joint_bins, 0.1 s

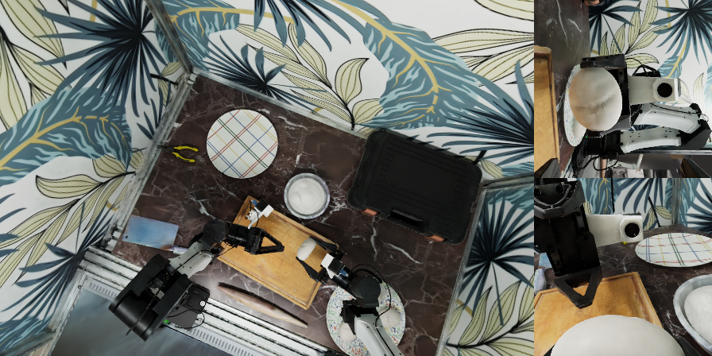R joints 27 107 33 64 -50 -3, 296 -5 119, 20 97 -11, 97 -21 -10, 67. L joints -14 102 22 79 67 -91, 273 78 149, 16 -99 0, 2 0 100, 84. Camera 331 141 909, 14 6 -99, 42 -91 0

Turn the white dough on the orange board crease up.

128 129 128 128 128 128 157 122 130 131 127 122 128 236
